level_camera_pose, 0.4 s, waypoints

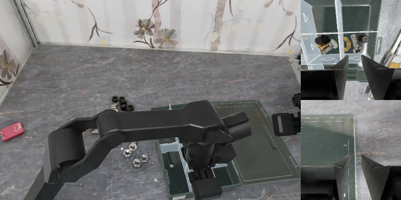R 416 636 434, -20 85 49, 98 14 16, 22. L 119 631 282, 7 100 2, 17 1 -99, 26. Camera 701, 0 76 64, 100 0 0
R604659359480585549598514516022 L530658320507600502517501401026

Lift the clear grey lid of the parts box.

R604659359480585549598514516023 L513639348522596516548504412026
